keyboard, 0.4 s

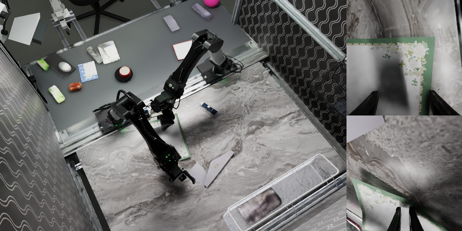R -7 1378 477, 24 91 35, -77 39 -51, 12. L -63 1360 655, -25 92 -29, -34 19 92, 71. Camera 1390, 0 89 46, 100 0 0

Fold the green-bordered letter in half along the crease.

R> x1 L> a1 x1
